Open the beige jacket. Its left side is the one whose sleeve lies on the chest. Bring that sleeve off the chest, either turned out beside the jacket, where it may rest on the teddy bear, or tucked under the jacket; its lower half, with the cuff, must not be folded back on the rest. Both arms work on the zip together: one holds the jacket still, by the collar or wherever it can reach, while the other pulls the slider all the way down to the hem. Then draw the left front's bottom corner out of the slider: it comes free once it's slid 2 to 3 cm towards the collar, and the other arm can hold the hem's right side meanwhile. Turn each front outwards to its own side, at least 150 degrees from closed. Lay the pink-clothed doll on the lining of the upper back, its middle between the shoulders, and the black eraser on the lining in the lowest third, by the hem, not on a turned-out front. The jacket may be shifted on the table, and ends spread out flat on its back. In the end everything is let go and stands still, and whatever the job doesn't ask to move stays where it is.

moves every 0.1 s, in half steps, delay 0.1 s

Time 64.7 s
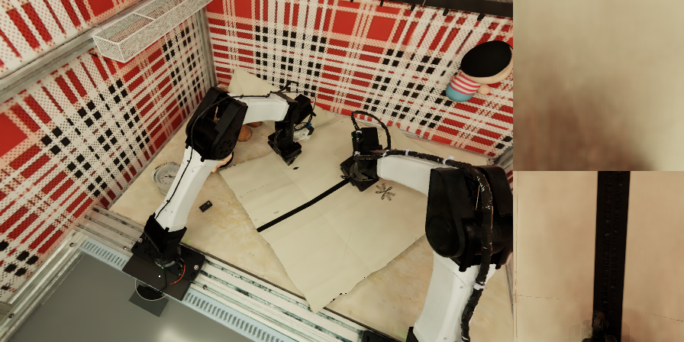C553 R576671371514587546555532423009 L524674395509599510557503418058

R419492450495496513493 L509502496497492493490
R432492460495496513493 L509502496497492493490
R427490453495496513493 L509502496497492493490
R424490450495498513493 L509502496497492493490
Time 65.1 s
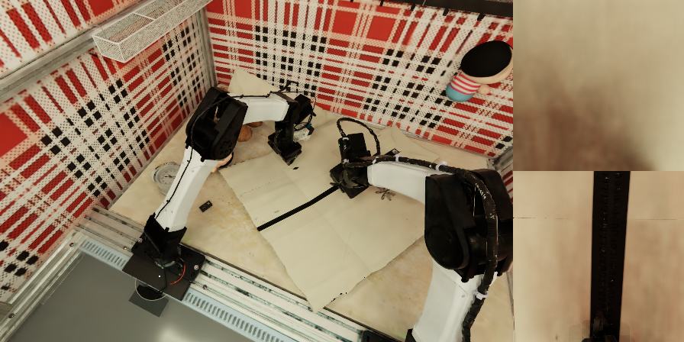C553 R569672367511588545555532423009 L524674395509599510557503418058

R434488459497498512493 L509502496497492493490
R429488452495498513493 L509502496497492493490
R426486450495498513493 L509502496497492493490
R439486459497498512493 L509502496497492493490
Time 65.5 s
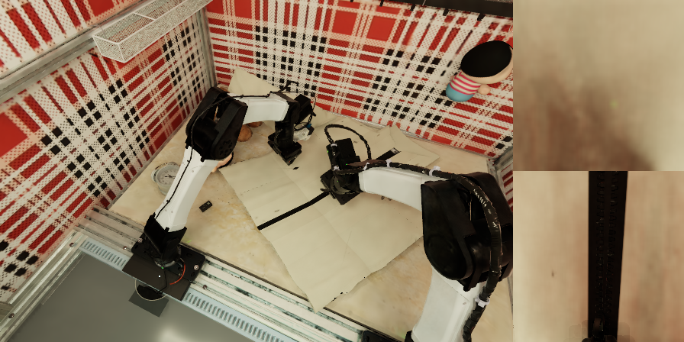C553 R559672360508589544555533423009 L524674395509599510557503418058

R432484453496498511493 L509502496497492493490
R426484450495498513493 L509502496497492493490
R437484455495498513493 L509502496497492493490
R428484451495496513493 L509502496497492493490
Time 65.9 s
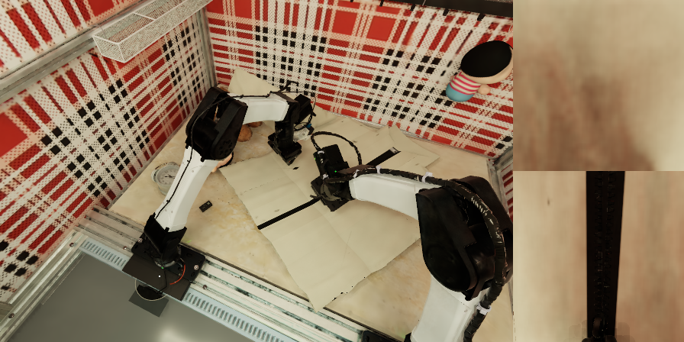C553 R550672354507590543556532424009 L524674395509599510557503418058

R425484448495498513493 L509502496497492493490
R439484455495498513493 L509502496497494493490
R430486450493498514493 L509502496497492493490
R423488444492498517493 L509502496497492493490
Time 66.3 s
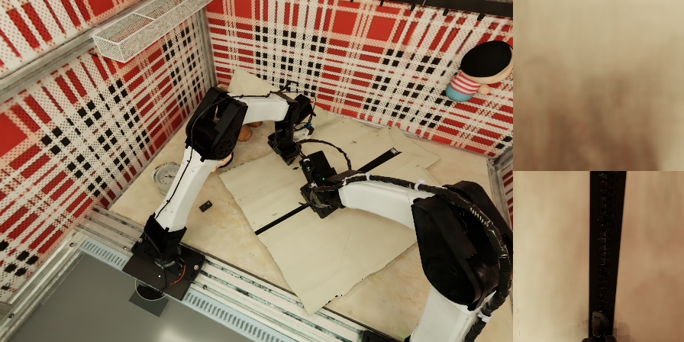C553 R544671350506590543556533424009 L524674395509599510556503417058

R427488447492496517493 L509502496497492493490
R412490434490492517493 L509502496497490493490
R403492427487490521493 L510502498497490493490
R431488443489496516493 L510502498497490493490
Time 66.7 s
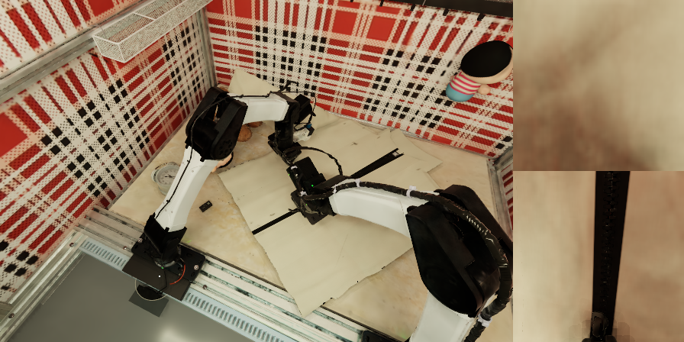C553 R536671345504590543555534424009 L524674395509599509555503417057

R424490437487494516493 L511502500497488493490
R413492426486494517493 L511502500499488492490
R421492430484492518493 L512502502499486492490
R415494421482492519493 L512502503499486492490
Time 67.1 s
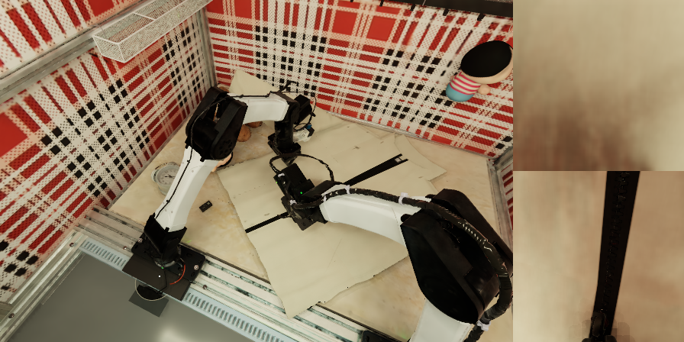C553 R527671340501590544555536425009 L524674394509599508554502416056

R431492427484498513493 L511502506501486493490
R440492432483496512493 L511502506501486493490
R439492431482496510493 L510500509501486493490
R452494436481498506493 L508500509502488495490
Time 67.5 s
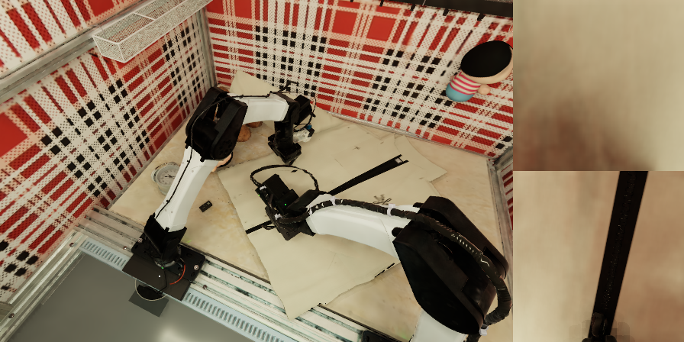C553 R516670334494590543555539426009 L524674394510599507555500416056

R465496445482500504493 L508500509502488495490
R470498446483500501493 L509500511504488494490
R474498446485500500493 L509500511504488494490
R483498451484500498493 L507500510504490494490
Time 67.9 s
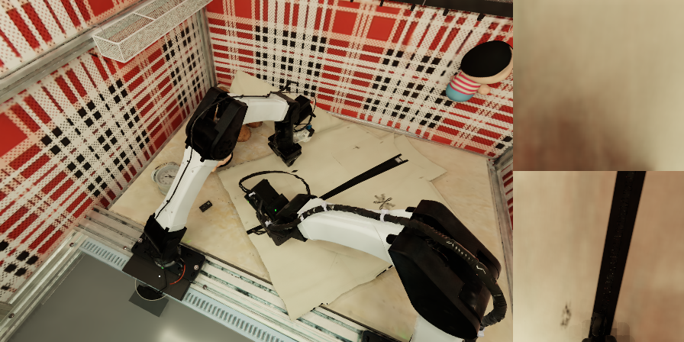C553 R509669330491590542553540426009 L524674393510599507556500417056

R483500451485498496493 L507500510502490495490
R486502454485500496493 L507500512504490494490
R488502453485500496493 L507500512505490496490
R493502455485498496493 L507500512504490494490
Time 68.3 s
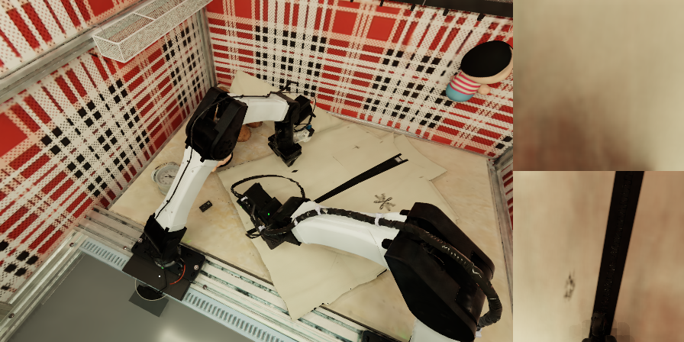C553 R505669328490590542553541425009 L524674393510599507556500417056

R496504456484498494493 L507500512504490494490
R495504454484498494493 L507500512505490496490
R493504453484498494493 L507500512505490496490
R492504451484498494493 L507500512504490494490
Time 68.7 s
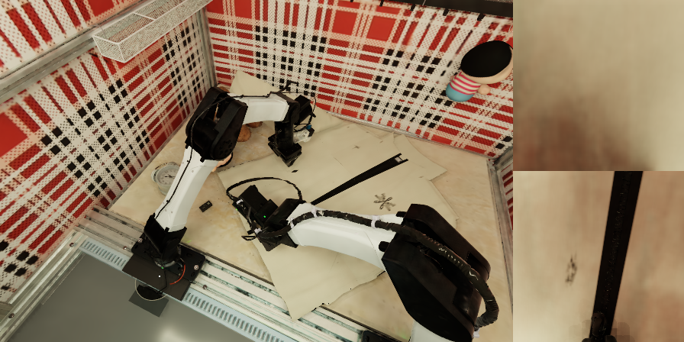C553 R503669327490590542552541425009 L524674393510599507556500417056

R494504452484498494493 L507500512505490496490
R501506456484498494493 L507500512505490496490
R506506458483498492493 L507500512504490494490
R507506460483496492493 L507500512504492494490
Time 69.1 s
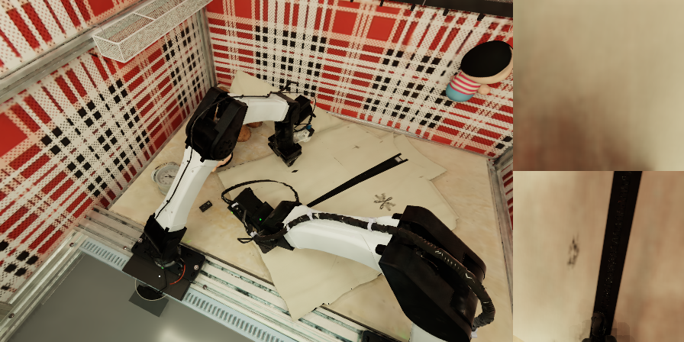C553 R502669326490590543552541425009 L524674393510599507556500417056

R507506460483496492493 L507500512504492494490
R507506460484496494493 L507500510505492496490
R507506460484496494493 L507500512504492494490
R507506460484496494493 L507500512504492494490
R507506460484496494493 L507500512504492494490
R509506461484496494493 L507500512504492494490
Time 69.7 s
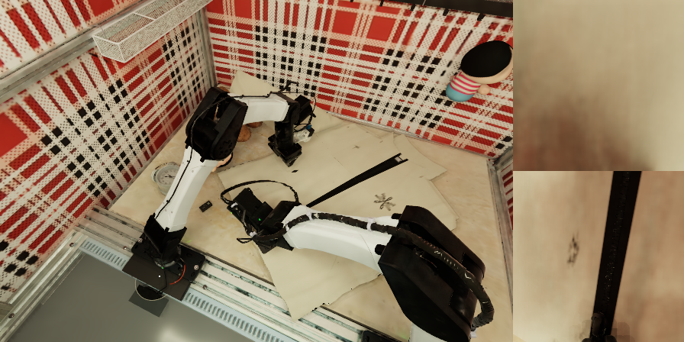C553 R501669325490590543552541425009 L524674393510599507556500417056

R510506463483496492493 L507500512505492496490
R511508465483496492493 L507500512505492496490
R511506465484496494493 L507500512505492496490
R509508466486498493493 L506500513505492496490
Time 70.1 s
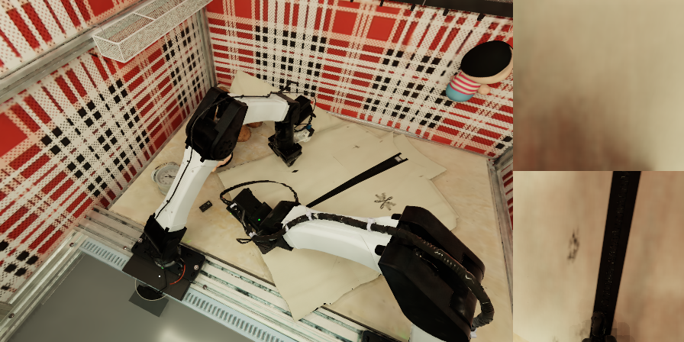C553 R502669325490590542552540425009 L524674393510599507557500418056

R510508467487498495493 L506500513505492496490
R510508467487498495493 L506500513505494496490
R511508469486498493493 L506500513505494496490
R511508469486496493493 L506500513505494496490
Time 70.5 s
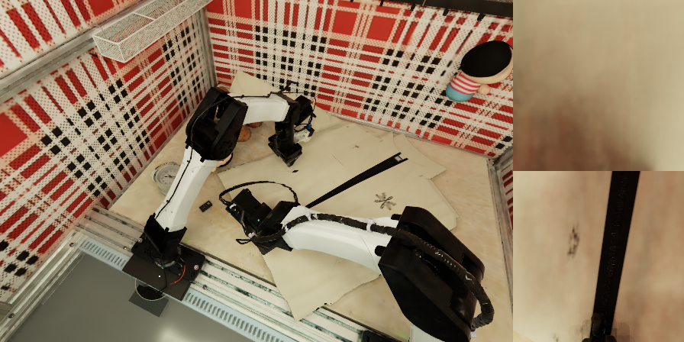C553 R501669325490590542552540425009 L524674393510599507557500418056

R505508465486496493493 L506500513504494494490
R496508460487496495493 L506500513505494496490
R490508456487498495493 L506500513505494496490
R487508455487498495493 L506500513505494496490
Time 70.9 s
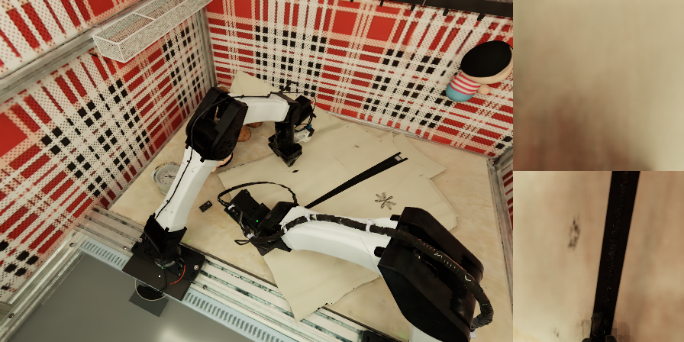C553 R500668323490590542553540425009 L524674393510599507557500418056

R490510456488498492493 L506500513505494496490
R492510458488498492493 L506500513505494496490
R498512460488498492493 L506500513505494496490
R500512461487498490493 L506500513505494496490
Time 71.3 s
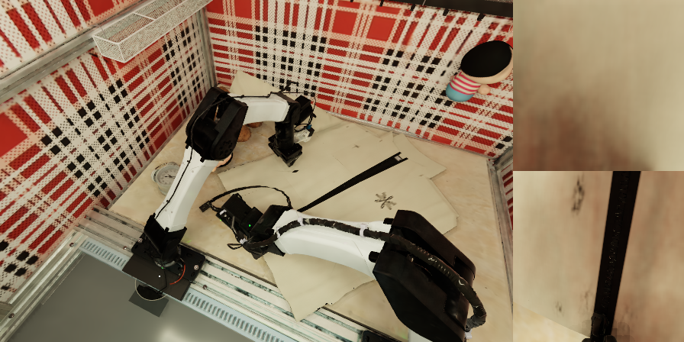C553 R496668322490590542552541425009 L524674393510599507557500418056

R495512459486498493493 L506500513505494496490
R491512454486496493493 L506500513505494496490
R492512456485496496493 L506500513505494496490
R492512456483494496493 L506500513505494496490
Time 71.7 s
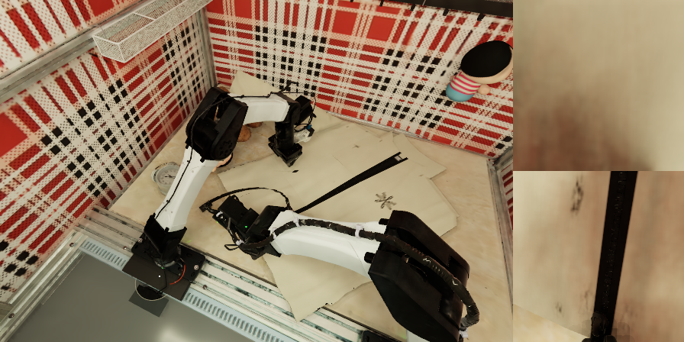C553 R496668322492590543552541425009 L524674393510599507557500418056

R492512456484492498493 L506500513505494496490
R492512456484492498493 L506500513505494496490
R492512456484492498493 L506500513505494496490
R492512456484492498493 L506500513505494496490
R492512456484492498493 L506500513505494496490
R492512456484492498493 L506500513505494496490
R488512453484492498493 L504500514505494496490
R483512451484492498493 L506500513505494496490
R478512449482492499493 L506500513505494496490
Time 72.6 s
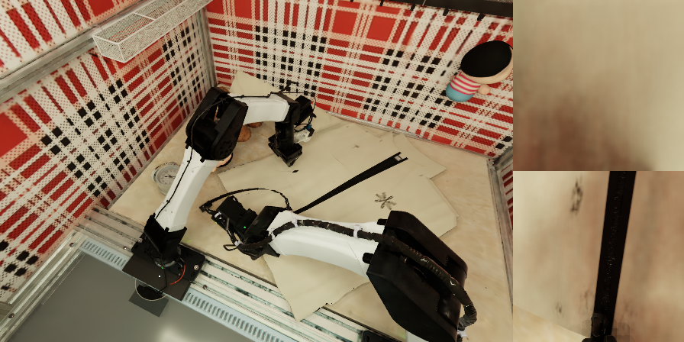C553 R496668322493590544551541424009 L524674393510599507558500418056

R474512446482492499493 L506500513505494496490
R474510446481490502493 L506500513504494494490
R474510446481490502493 L506500513504494494490
R474510446482488504493 L506500513504496494490
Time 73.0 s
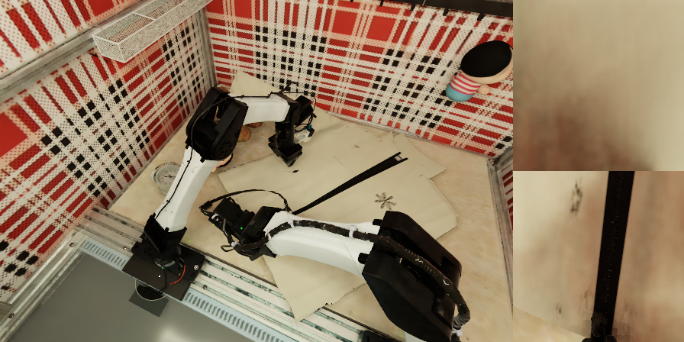C553 R496668322496590544551540424009 L524674393509599507558500418056

R474510446482488504493 L506502513504494494490
R474510446480488504493 L506500513504494494490
R474510446480488504493 L506500513504494494490
R475510448480488504493 L506502515504496494490
R474510446480488504493 L506500515504496494490
R482510443480490504493 L508500508504496494490
R491510439480492504493 L509500500504496494490
R498510435480492504493 L510500493504496494490
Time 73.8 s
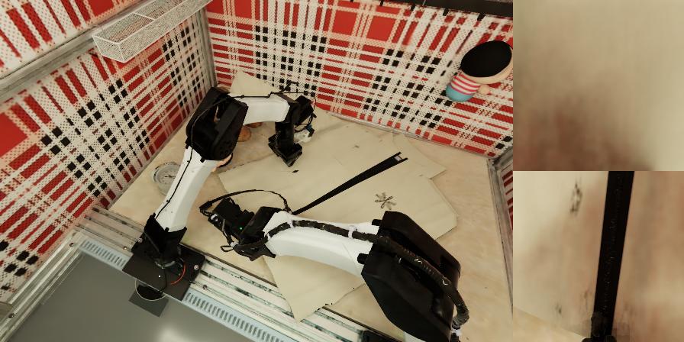C553 R496668321496590544551540424009 L524674393509599507558500418056

R506510434480494504493 L512500488504496494490
R513508435480496504493 L516500487501496493490
R519506437482498504493 L518500486501498493490
R515504443482496504493 L518500490501498493490
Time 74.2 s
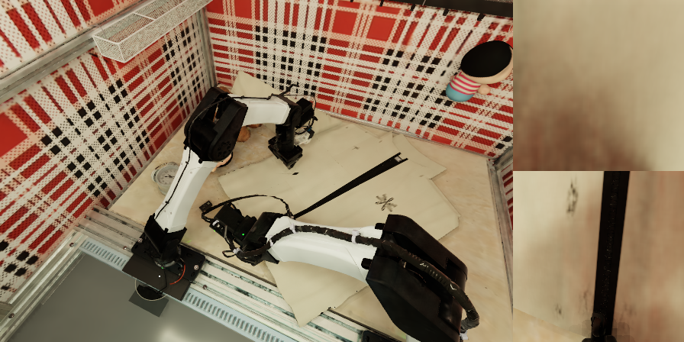C553 R497669318495590544550540423009 L524674390508599508559502420056

R516504447481496502493 L518500490503500492490
R518504451483498501493 L518500490503502492490
R520504450483498501493 L517500488503502492490
R522504451484498498493 L517500488501502493490
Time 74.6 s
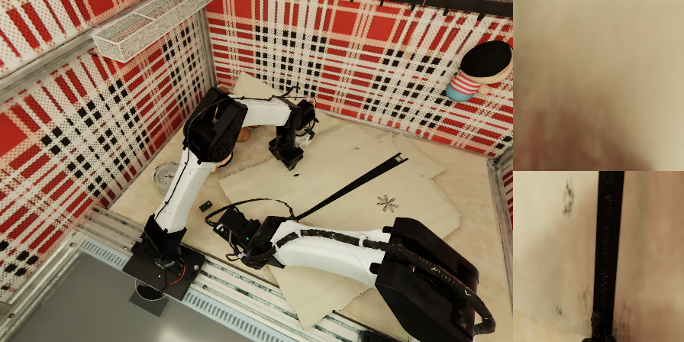C553 R499669316494590543549541423009 L524674388508599508561502421056

R525504452484498498493 L517500488501502493490
R527504456484500498493 L516500487501504493490
R525504457484500498493 L515500489501504493490
R521504463485498496493 L515500494501506493490
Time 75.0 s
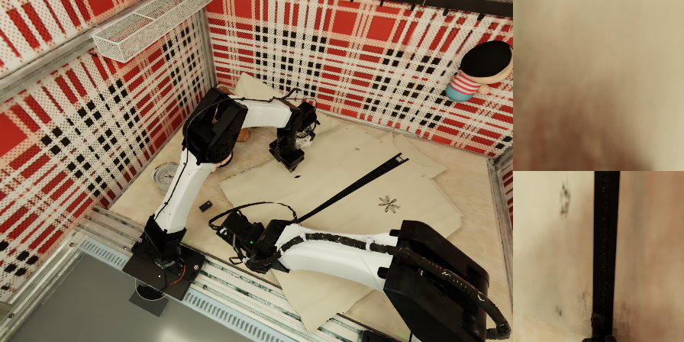C553 R500669314493590543548541422009 L525674387509599509562502421056

R518504466485498496493 L514500496501506493490
R518504466485498496493 L514500496501506493490
R518504466485498496493 L514500496501506493490
R518504466485498496493 L514500496500506496490
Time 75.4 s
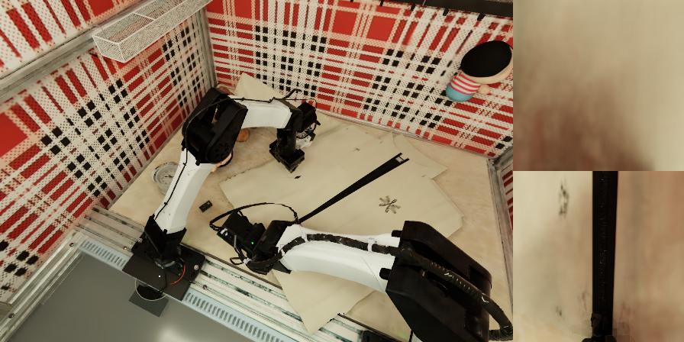C553 R500669314493590543547541422009 L525674387509599509562501422056

R518504466485496496493 L514500496500506496490
R518504466485496496493 L514500496500506496490
R514506472487496495493 L513498499500506496490
R512506477487496495493 L512498502500506496490
R509506481487494495493 L511496504500506496490
R506508484487494495493 L509496507500506496490
R502508490487494495493 L510494509500506496490
R501508493487494495493 L510494509500506496490
R501508493488494497493 L512494508502508495490
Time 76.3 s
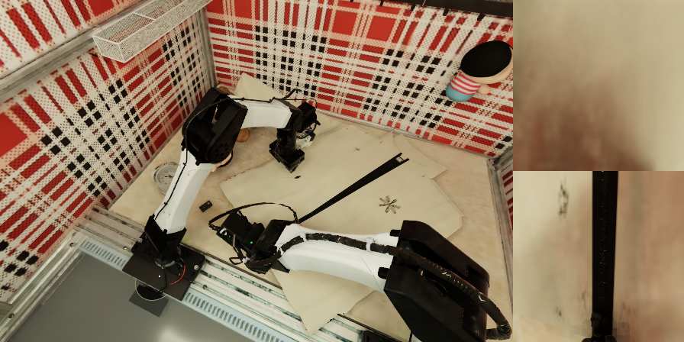C553 R500670314494591541548539421009 L525674387509599509562501422056

R501506493488494498493 L512496508501508493490
R501506493491496500493 L512496508501506493490
R501506493491496500493 L512496508501506493490
R501506493491496500493 L512496508502508495490
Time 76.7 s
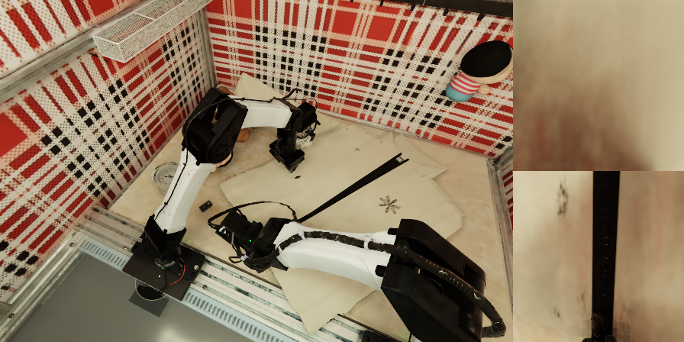C553 R500670314495591540549538421009 L525674387509599509562501422056

R501506493491496500493 L512496508501508493490
R501506493491496500493 L512496508501506493490
R501506493491496500493 L512496508501506493490
R501506493491496500493 L510494509500508496517
R501506493491496500493 L510494509499508498517
R501506493491496500493 L508494509498510501516
L500496511495506504500
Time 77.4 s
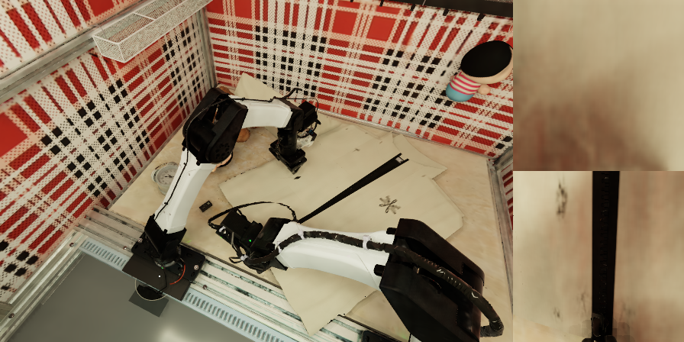C553 R500671313494592538550536421009 L526673387510599508560500420071

L492464501494506507500
L487432495494504507500
R501496502 L488424468496502506500
R499494507 L492424442498502505500
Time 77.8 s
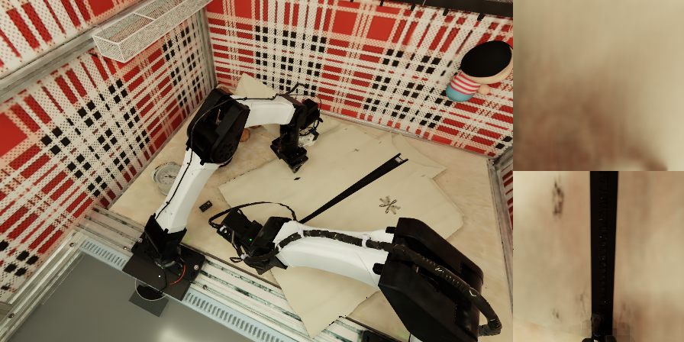C553 R500671312494594535551533421009 L526671387507600505557500418072

R500494509 L493434429
R500494509 L500434415501500502500
R500494509 L505438413503498501500
R500494509 L504446413503496501500
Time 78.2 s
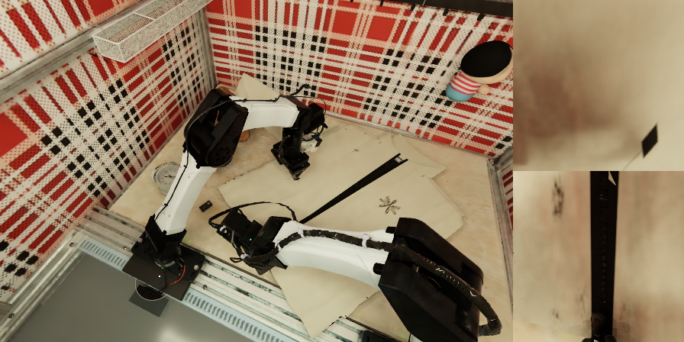C553 R500671312494594535551532421009 L526668374503600501554499416072

R500494509 L504450415
R500494509 L503452422502494499500
R500494509 L505450437504492498500
R499494507 L507450451505492496500
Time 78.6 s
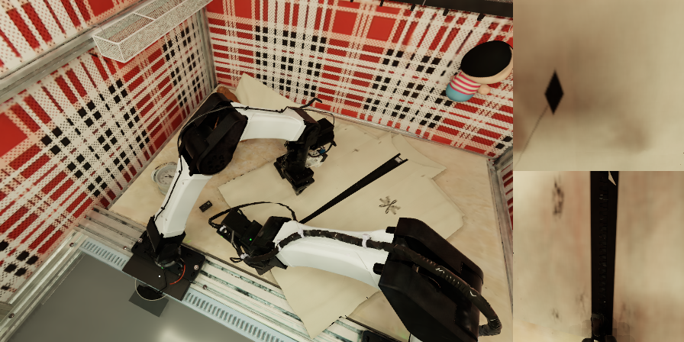C553 R500671312494594534551532421009 L527668360499600499552499415072

R499494507 L501452467505492496500
R499496507 L497464477505492496500
R499496507 L498472486507492495500
R499496507 L500476489507494495500
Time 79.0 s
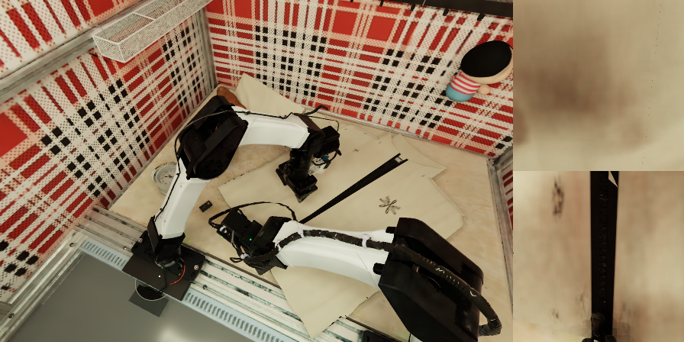C553 R500671312494594534551532421009 L527669355498600498553499415072

R498496505 L506474493508494492500
R498496505 L509472496509494492500
R498496505 L510474498509494492500
R498496505 L509474496508496492500
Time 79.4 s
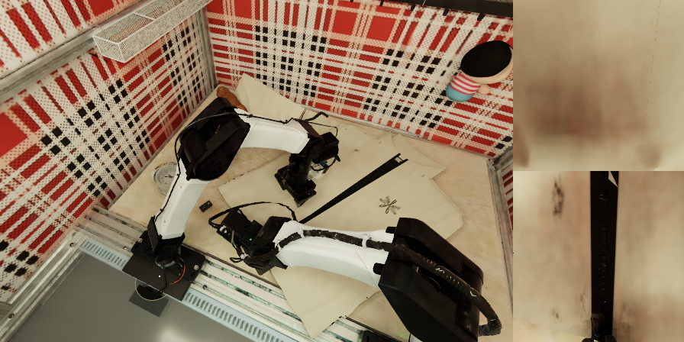C553 R500671312494594534551532421009 L527671353497600497554499416072

R498496505 L508474499508496492500
R498496505 L507470501508496492500
R500496504 L505468502508496492500
R500496504 L506464504508496492500
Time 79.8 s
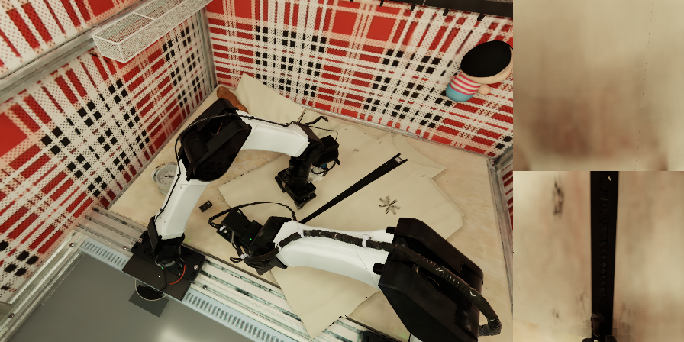C553 R500671312494594535551533421009 L527673352498600498554499416072

R499496503 L506462504508496494500
R501498502 L506462504508496494500
L506462504508496494500
L506464504506496493500
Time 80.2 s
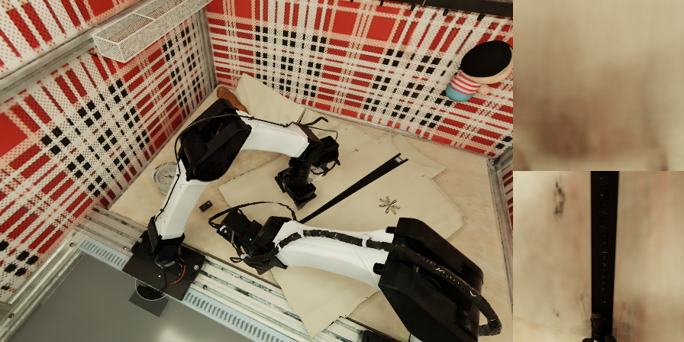C553 R500671312494593535551533421009 L527672352498600499554500416072

L503470503505498496500
L499484503
L496496502
hold
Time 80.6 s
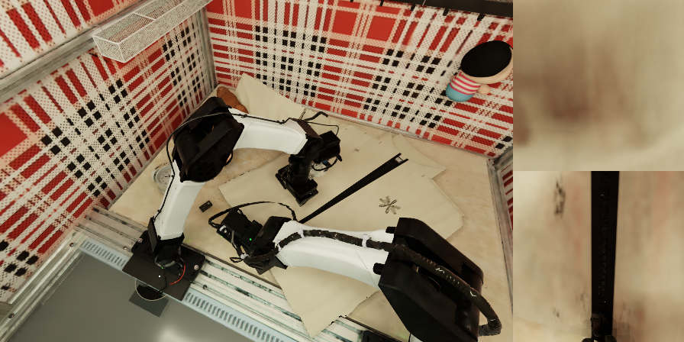C553 R500671312494593536551533421009 L528668353501600501555500417072

hold
hold
hold
hold
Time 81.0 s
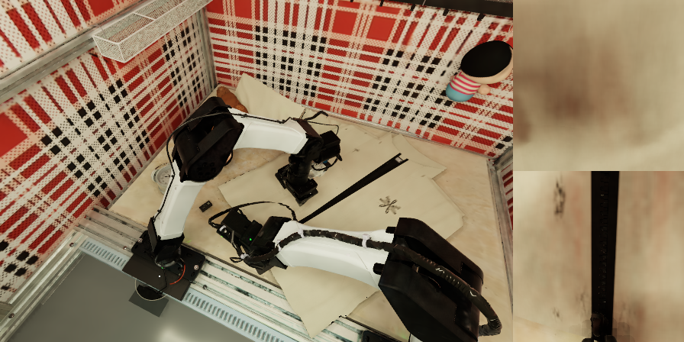C553 R500671312494593536551533421009 L528667353501600501555501417072

hold
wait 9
L495512493496504502480
L491520489495506504480
L490520487495506504489
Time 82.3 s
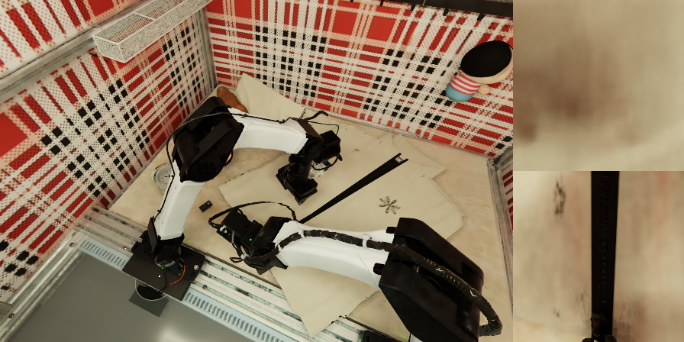C553 R500671312494593536551533421009 L528667353501600501555501417053

L489528485495506504500
L487534486495506504500
L490536487495504504500
L493536490496504502500
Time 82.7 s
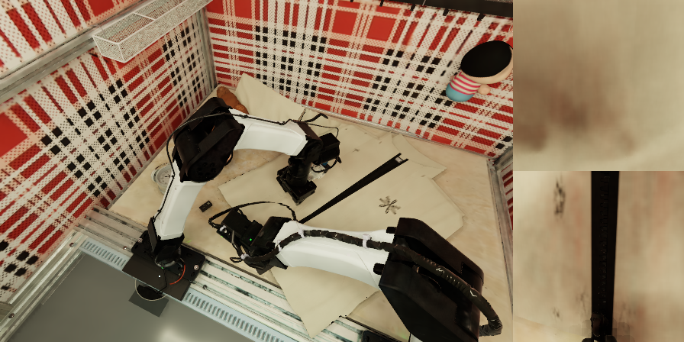C553 R500671312494593536551533421009 L527669352499600501554501416053

L496536491
L494536492
L497532493
L497526493
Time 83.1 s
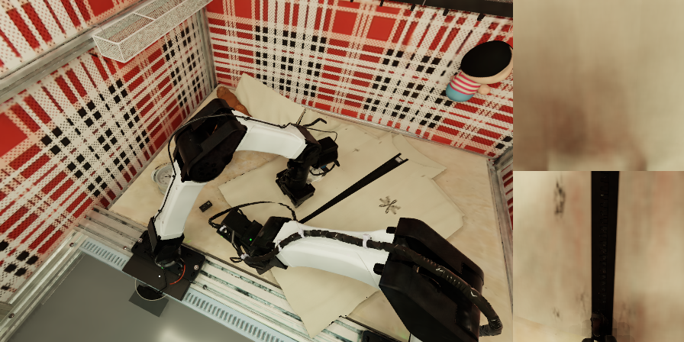C553 R500671312494593536551533421009 L527672352499600501554501416053

L497520493
L494518492
L492518492
L492516492
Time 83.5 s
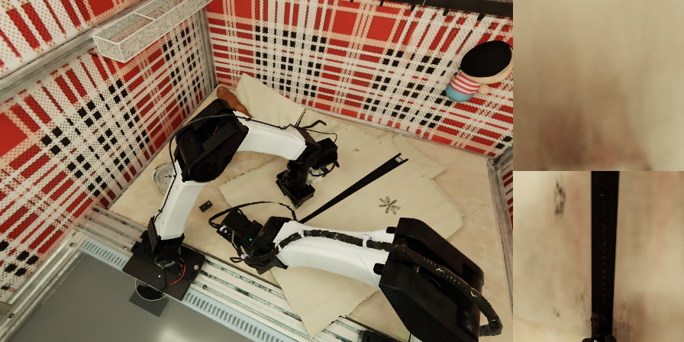C553 R500671312494593536551533421009 L527673352500600501553501415053

L495512493
L495512493
L495510493
L493510494
L493510494497500503460
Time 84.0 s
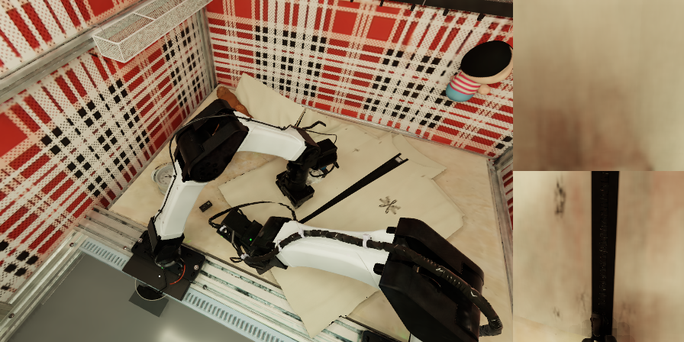C553 R500671312494593536551533421009 L527673352500600501553501415053

L493512494497500503460
L493512494497500503466
L494510496497500503487
L494510496497500503494
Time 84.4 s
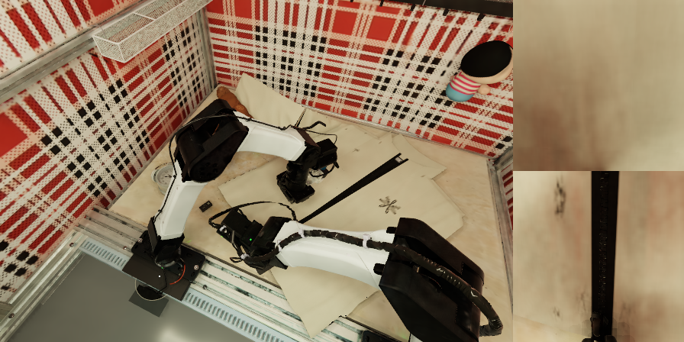C553 R500671312494593536551534421009 L527673351500600501552500415007

L492510497497500503494
L492510497497500503494
L494510496
L492510497
L492510497
L492510497
L494510496
L492510497
L492510497
L492510497
L503510503
L515508509
L523506514
L526506515
L520504511
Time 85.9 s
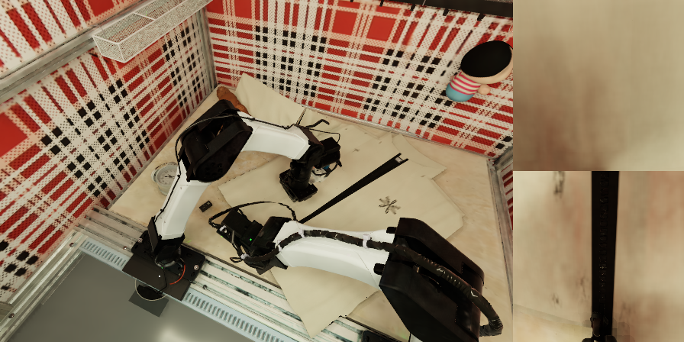C553 R500671312494593536551534421009 L530673353500600501552501414007

L511504506
L516504511
L521504513
L526502515
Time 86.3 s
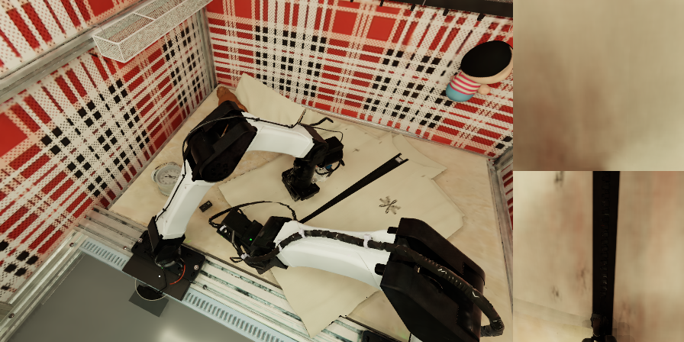C553 R500671312494593536551534421009 L530673353497600499551501414007

L527502517
L527502517502494495494
L527502517502494495494
R497502497 L524502516504494494494
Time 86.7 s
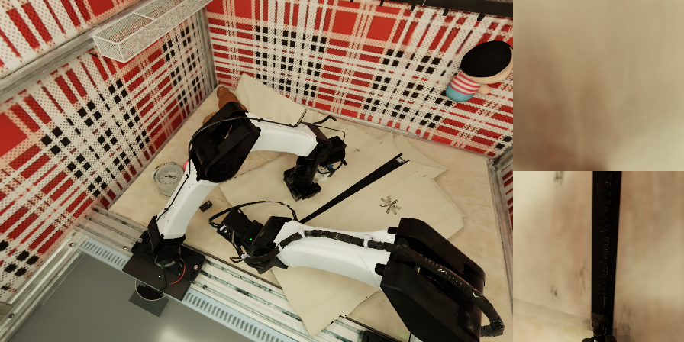C553 R501671313495593537551534421009 L531673354495600498550501413007

R497502497 L524502516503494492494
R497502497 L522502515503492492494
R497502499 L522502515503492492494
L522502515503492492494
L522502515503492492494
R497502499 L523502514503492492494
L522502515503492492494
R495502498 L528502518503492492494
R494502496 L533502521503492492494
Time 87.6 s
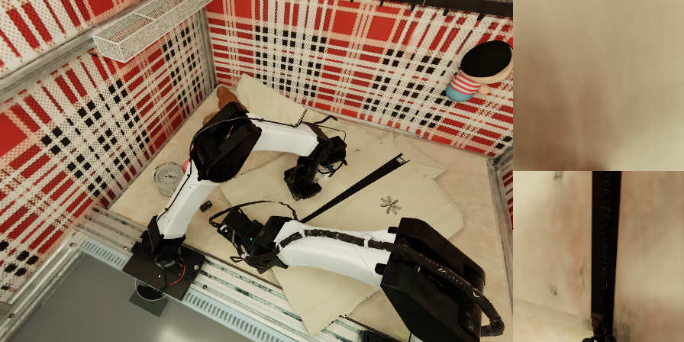C553 R501671313495593536551534421009 L531673354494600498549501413007

R494502496 L536502523505492491494
R493502494 L540502526504492489494
R491504493 L545502528506492489494
R489504494 L548502529508492488494
